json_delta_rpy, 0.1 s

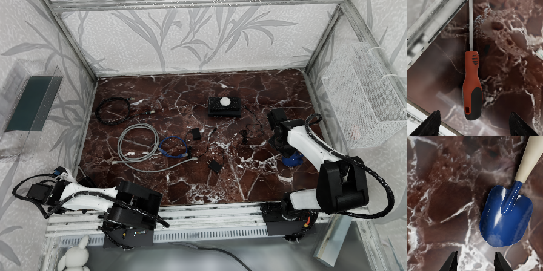R 238 -319 73, 15 -32 -94, -78 -62 8, 34. L 102 459 85, 43 16 -89, 61 -78 15, 64. Camera -144 20 939, 47 -1 -88, -4 -100 -1

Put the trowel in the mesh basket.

{"right": {"position": {"x": -1.5, "y": -4.9, "z": -0.8}, "rotation": {"roll": -0.2, "pitch": -0.4, "yaw": -2.0}, "grip": 0.49}, "left": {"grip": 0.68}}
